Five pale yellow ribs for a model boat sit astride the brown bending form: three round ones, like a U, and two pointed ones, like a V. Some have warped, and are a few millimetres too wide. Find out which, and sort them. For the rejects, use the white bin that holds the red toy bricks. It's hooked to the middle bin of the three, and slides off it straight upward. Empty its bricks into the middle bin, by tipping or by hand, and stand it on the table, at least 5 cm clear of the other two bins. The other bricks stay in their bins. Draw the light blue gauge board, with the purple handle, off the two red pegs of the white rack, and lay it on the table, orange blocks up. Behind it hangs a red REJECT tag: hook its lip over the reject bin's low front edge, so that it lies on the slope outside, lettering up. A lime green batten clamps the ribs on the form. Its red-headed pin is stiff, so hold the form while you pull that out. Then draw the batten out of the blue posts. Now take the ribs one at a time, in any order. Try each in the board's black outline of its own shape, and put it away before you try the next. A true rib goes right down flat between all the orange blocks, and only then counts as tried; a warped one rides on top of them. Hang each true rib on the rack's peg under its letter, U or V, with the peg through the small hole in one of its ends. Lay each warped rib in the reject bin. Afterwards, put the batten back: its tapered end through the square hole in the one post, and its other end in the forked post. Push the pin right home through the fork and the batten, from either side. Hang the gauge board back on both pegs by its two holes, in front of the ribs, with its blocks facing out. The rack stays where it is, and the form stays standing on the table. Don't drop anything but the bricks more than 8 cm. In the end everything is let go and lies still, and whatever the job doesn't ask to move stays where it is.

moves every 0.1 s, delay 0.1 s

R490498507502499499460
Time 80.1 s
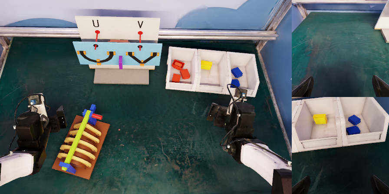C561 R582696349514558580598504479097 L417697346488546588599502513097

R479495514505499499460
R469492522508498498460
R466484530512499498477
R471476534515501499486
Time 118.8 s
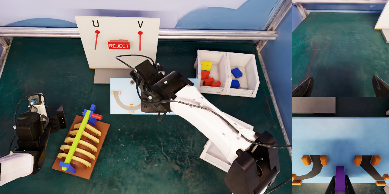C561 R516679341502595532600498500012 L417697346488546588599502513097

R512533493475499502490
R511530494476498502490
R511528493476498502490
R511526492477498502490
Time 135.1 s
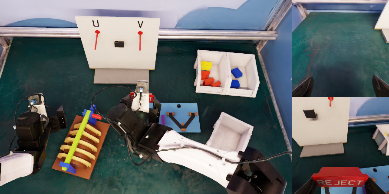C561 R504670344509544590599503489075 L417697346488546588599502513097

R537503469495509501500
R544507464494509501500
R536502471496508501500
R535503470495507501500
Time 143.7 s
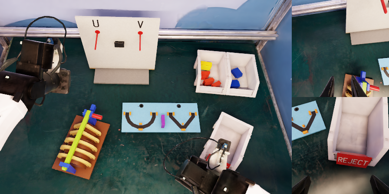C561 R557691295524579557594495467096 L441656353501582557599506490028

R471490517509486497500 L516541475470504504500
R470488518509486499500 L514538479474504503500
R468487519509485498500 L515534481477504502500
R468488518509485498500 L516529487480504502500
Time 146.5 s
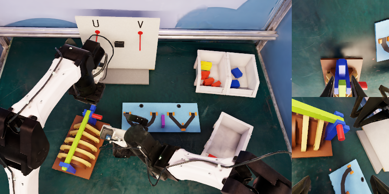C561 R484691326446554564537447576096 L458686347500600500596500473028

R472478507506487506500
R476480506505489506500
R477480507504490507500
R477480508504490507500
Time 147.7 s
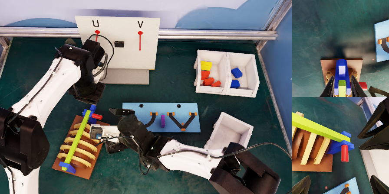C561 R475689329437552557521441578096 L459686348500600501596500473028

R489485504501497507500
R490485503502497506500
R492488502502498505500
R495492501501499504500
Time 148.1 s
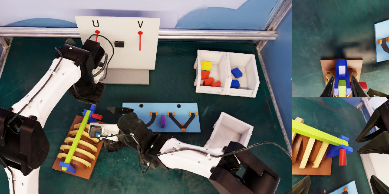C561 R473687329434550555521442579096 L459686348500600501596500473028

R497496501
R499498501
hold
hold
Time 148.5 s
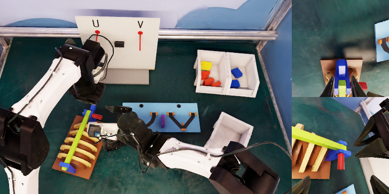C561 R472685329432548555522442578096 L459686348500600501596500473028

hold
R499501500503500499495 L500507501
R497502500505500498495 L500514502
R498502500505500498490 L500514501
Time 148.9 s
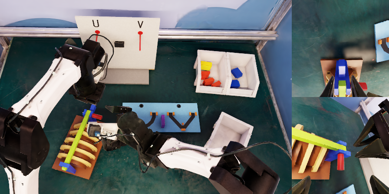C561 R471685330431547555522441578092 L459687348501600502596500473028

R498503500507500497490 L499516500
R498503500509500497490 L500516500
R498504500510500496490 L500518500
R499505498508500496490 L499514499
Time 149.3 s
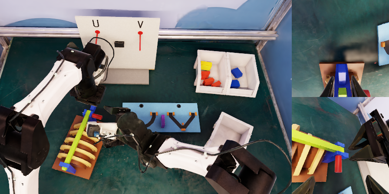C561 R471685331431544557522438575080 L459691348500600501596500473028

R501506497507500496490 L500512500
R502507497506500496490 L500512500
R502509496505500496490 L500513499
R502512495505500495490 L499515499
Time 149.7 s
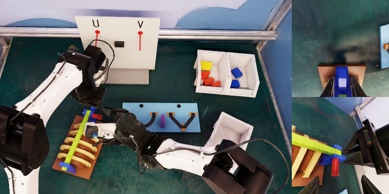C561 R469684332431540560522433570063 L459693348501600502596500473028

R503512494504500495490 L499514498
R503512494503500495490 L499511499
R504511494502500496490 L499508499
R504511494501501496490 L499507499
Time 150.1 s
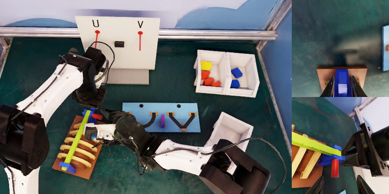C561 R469684332431539561521430569050 L459695348501600502596500473028

R504510494501500496490 L499507498
R502505497500500498490 L499507497
R501502499500500499490 L499507497
R501500500500501500490 L499506498
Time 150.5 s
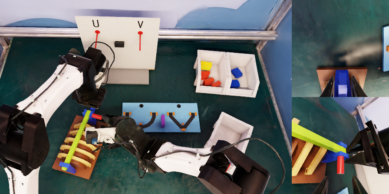C561 R470687330433541562519429568036 L459696348501600502596500473028

R501500500500500500490 L499504499
R500500500500500500492 L500502499
hold
hold
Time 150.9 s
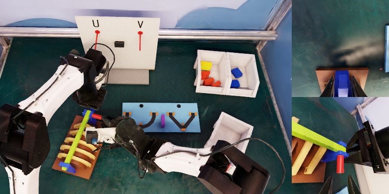C561 R470687331433541562519429568023 L459697348500600501596500473028

hold
hold
L500500500500500500472
L500499500500500500472
L500500500500500500488
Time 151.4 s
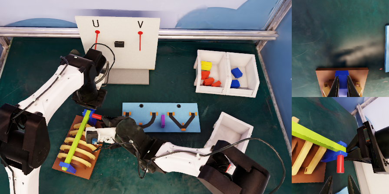C561 R470687331433541562519429568023 L459697348500600501596500473013

L500500500500500500488
L500499500500500500488
R497502504
R494504509500501500500
R495503509
R492499510
R491495510
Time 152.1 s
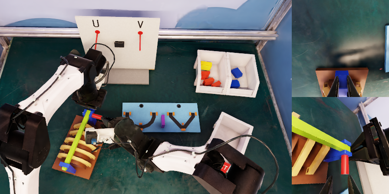C561 R470690331434543562518429569023 L459697348500600501596500473014

R490495511
R491497511
R492497510
R490498511501501502500
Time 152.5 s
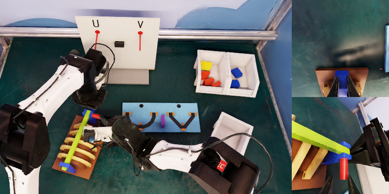C561 R468691333434542562519429568023 L458697348500600501596500473014

R489498511
R491498509 L502499499
R493499506 L503500499
R496495504 L503500499
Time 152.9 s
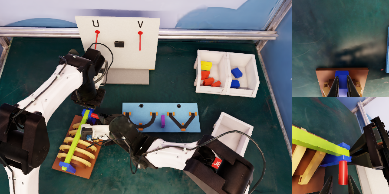C561 R466691335435542563520429567023 L458697348500600501597500474014

R497495503 L503500499
R497495503 L503500499
R497495503
R497496503 L498500500
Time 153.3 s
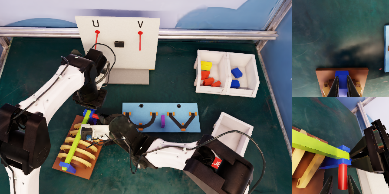C561 R466691335435541563520428567023 L459697348500600501596500472014

R498497502 L497500501
L497500501
L498500500
L498500500
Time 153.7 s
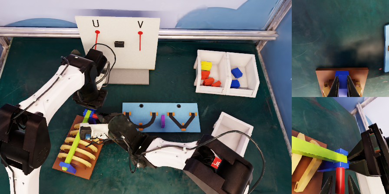C561 R465690335434540563520428567023 L459697348500600501596500472014

hold
R501501501
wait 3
R500500500500500499477
R500500501500500499477
R500500500500500499487
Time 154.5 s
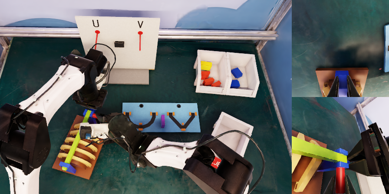C561 R465690335434541563520429567014 L459697348500600501596500472014

R501500500500500499487
R501500500500500499487
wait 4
R506500499
R512501497
R517501496
R523501494
R527502493
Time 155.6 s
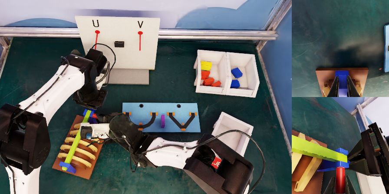C561 R466690335433540562520429568014 L459697348500600501596500472014

R529502493
R528504494
R528505495
R528505495
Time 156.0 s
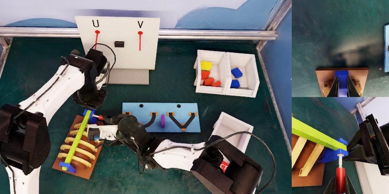C561 R471690334432540562520430568014 L459697348500600501596500472014

R530506496500502497490
R524508498500502496490
R520505500
R514499500
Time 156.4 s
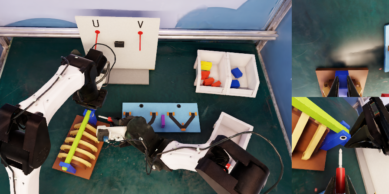C561 R478694334435543562520430569014 L459697348500600501596500472014

R514501500
R509498500503499502490
R506498501503498503490
R505500501503498502490
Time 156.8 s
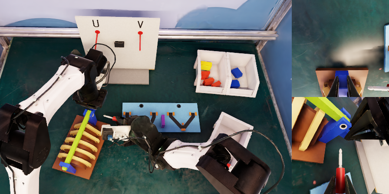C561 R482696336436544563520430569014 L459697348500600501596500472014

R506505501503498501490
R506510501
R505511498
R504507496
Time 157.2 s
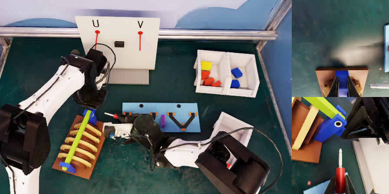C561 R483697338436543564520430568014 L459697348500600501596500472014

R502503495
R502501495
R502502495
R502502495
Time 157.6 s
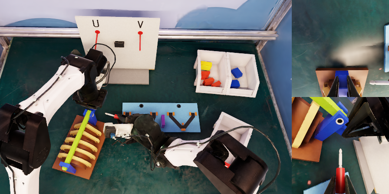C561 R483697338436543563520429568014 L459697348500600501596500472014

R502502496
R501500498
hold
hold
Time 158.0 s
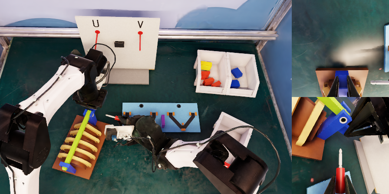C561 R483698337435542563519429568014 L459697348500600501596500472014

hold
hold
hold
R506498492495501501490 L500500500499500500523
R512496485490501502490 L500500500499500500523
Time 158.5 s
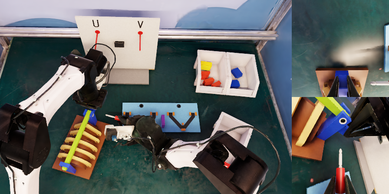C561 R484698337435542563519429567014 L459697348500600501596500472015

R520491475484501503490 L500500500500501500518
R524483469480501505490 L501500504
R519484475483501505490 L502500505
R519492473479501504490 L502489506
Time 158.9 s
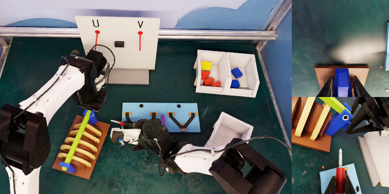C561 R489695330434547558521437575014 L459697346499600499596500473035

R520502469475501502490 L502480505
R520507467471501502490 L501470504
R516507468470502503490 L501464502
R508514474469501503490 L498460491
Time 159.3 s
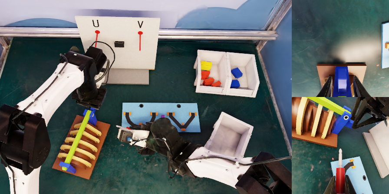C561 R495692323432555548525457586014 L459692348500600500596500473035

R502520478468501502490 L495456482
R500515484475501501490 L495463482
R495512490479501502490 L493466475
R493511492480501502490 L491473468503501499500
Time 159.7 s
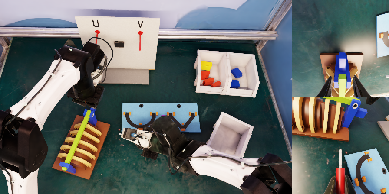C561 R496697318431563536527476593014 L458685343499600498596500473035

R493512493480501502490 L489479463
R494513494483500502490 L490485466
R495512494487500502490 L493490471503501499500
R496512495490500501490 L494495474503501499500
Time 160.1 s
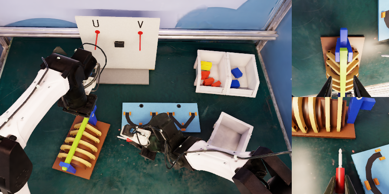C561 R495701317430566527529491595014 L453680331499600497596500473035

R496508496492500501490 L496495481504501499500
R496504498494500502490 L499494488504501499500
R496504500496500502490 L500494492505500499500
R496505501497500502490 L500495493504500499500
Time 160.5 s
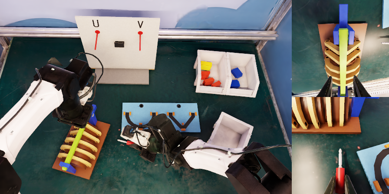C561 R495705316431568523529497596014 L452680324498600497596501472035

R497506500 L498495492504500499500
R497506499 L498494494504500499500
R498506499 L499494494504500499500
R499508498 L499494494504500499500
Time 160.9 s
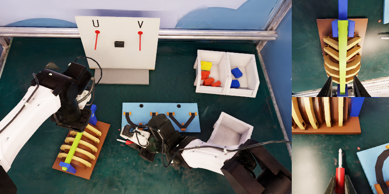C561 R494706317430567523529497596014 L451681320498600497596501472035

R500510497497499500490 L499495493503500499500
R500508496497499499490 L500495496504500499500
R501506496497499499490 L501495499504500499500
R500504496 L501495501503501499500
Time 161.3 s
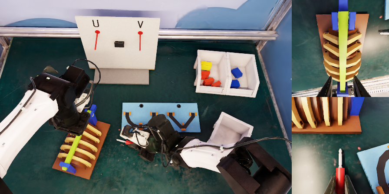C561 R494708317430567523529498596014 L450680318499600497596501473035

R500504496 L501495502503501499500
R500504496 L501495502503500499500
R500504496 L501495502503500499500
R500503496 L501496502
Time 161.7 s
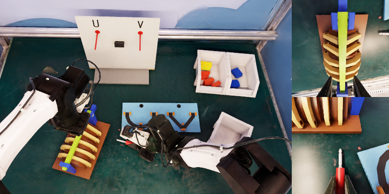C561 R494708317430567523529498596014 L450680318499600499596501473035

R501503497 L500498501
R501502497
R501502498
R501502498
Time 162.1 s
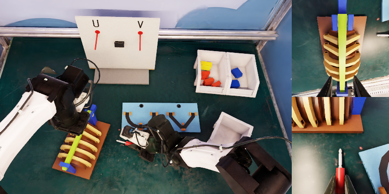C561 R493708316429567522528499596014 L450679318500600500596500473035

R501501499
hold
hold
hold
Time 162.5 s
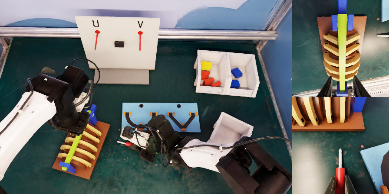C561 R494709316430568521528500596014 L450679318500600500596500473035

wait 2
R499499501500501501522 L501508500
R499499501500501501522 L501516500500501500500
R499499501500500501519 L501523500
L501524501
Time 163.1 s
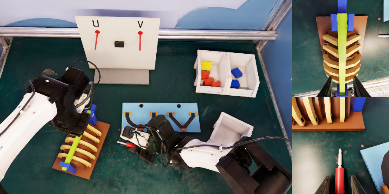C561 R494709316430568521529500596034 L450682318499600500596500472035

R505494499 L502522503
R510489498 L502520504
R513486497 L502517504
R511487495 L501513503
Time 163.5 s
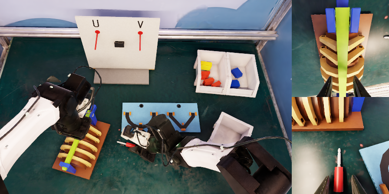C561 R495708316430568521529501596034 L450688318500600500596500472035

R510488494 L501509502
R510492493 L500507501
R512492493 L500506500
R511491493 L500506499
